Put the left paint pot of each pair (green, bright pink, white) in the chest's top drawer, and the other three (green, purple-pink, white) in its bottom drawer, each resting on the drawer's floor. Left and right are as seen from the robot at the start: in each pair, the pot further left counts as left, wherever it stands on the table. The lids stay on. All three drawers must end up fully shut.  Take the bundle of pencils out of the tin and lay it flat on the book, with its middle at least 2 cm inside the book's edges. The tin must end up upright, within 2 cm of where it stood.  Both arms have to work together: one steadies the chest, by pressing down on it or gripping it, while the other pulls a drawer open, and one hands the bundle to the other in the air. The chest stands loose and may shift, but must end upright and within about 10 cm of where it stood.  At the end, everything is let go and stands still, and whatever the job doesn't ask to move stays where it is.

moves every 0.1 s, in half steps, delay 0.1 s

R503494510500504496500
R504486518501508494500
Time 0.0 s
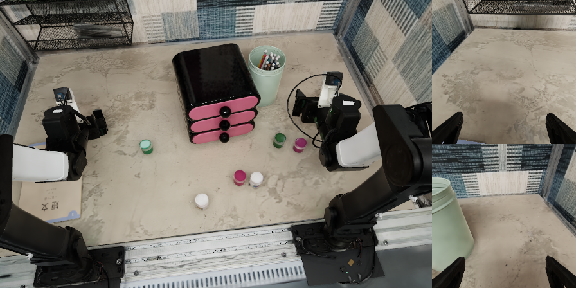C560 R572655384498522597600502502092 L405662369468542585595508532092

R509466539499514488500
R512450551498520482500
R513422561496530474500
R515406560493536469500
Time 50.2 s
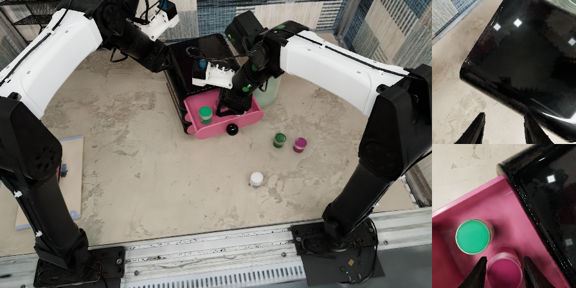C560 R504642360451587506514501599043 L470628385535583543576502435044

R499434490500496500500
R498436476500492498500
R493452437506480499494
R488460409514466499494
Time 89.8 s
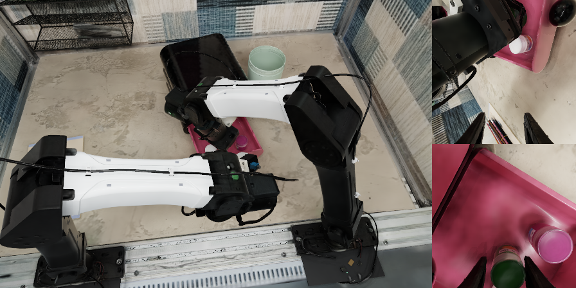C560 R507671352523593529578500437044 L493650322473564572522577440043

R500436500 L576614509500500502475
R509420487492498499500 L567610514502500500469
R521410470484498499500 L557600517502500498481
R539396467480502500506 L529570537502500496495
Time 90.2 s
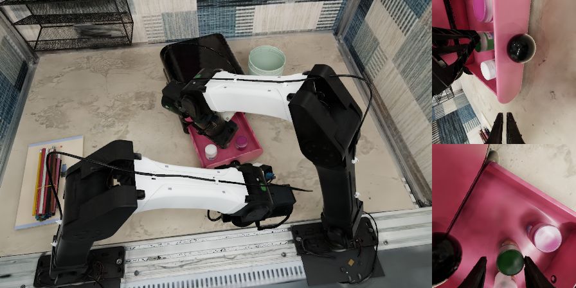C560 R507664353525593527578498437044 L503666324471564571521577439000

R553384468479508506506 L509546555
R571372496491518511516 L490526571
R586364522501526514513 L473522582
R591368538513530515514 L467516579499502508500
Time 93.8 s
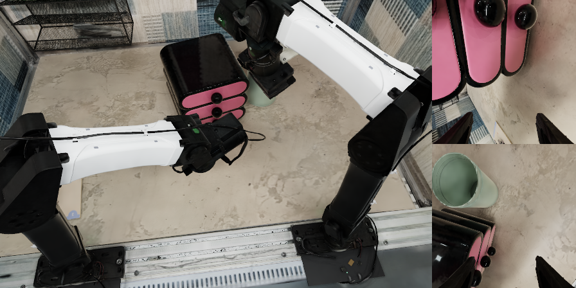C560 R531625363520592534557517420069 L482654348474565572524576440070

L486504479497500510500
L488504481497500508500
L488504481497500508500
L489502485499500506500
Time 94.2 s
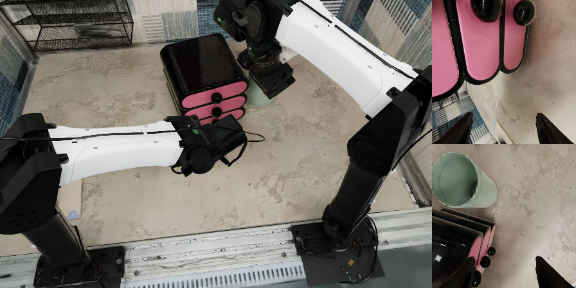C560 R531625363520592534557517420069 L482654346473565571523576439070

L491502489
L494498495
hold
hold
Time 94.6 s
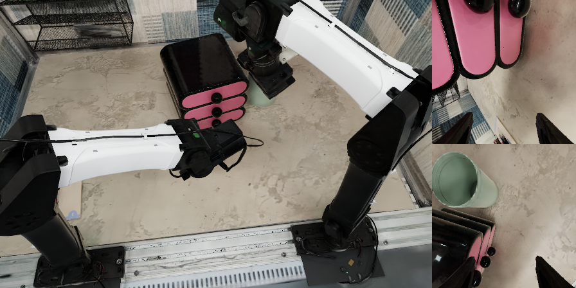C560 R531625363520592533557517420069 L480654345471564571521577439070

hold
hold
hold
hold
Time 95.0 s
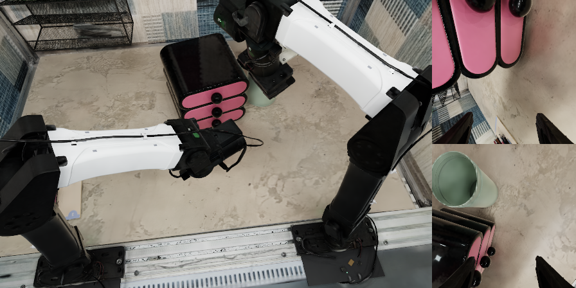C560 R531625363520592533557517420069 L480654345471564571521577439070

hold
hold
hold
hold
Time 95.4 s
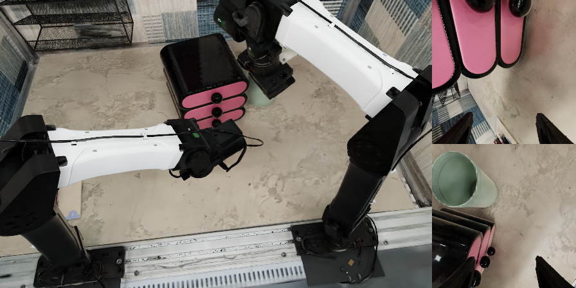C560 R531625363520592533557517420069 L480654345471564571521577439070

hold
hold
hold
hold
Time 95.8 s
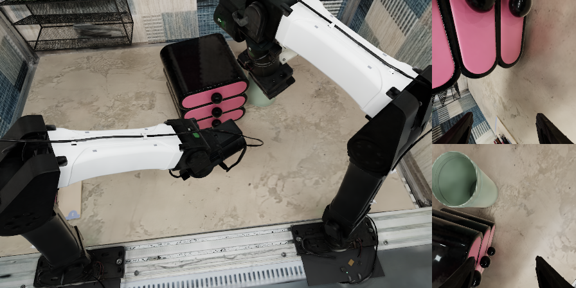C560 R531625363520592533557517420069 L480654345471564571521577439070

done
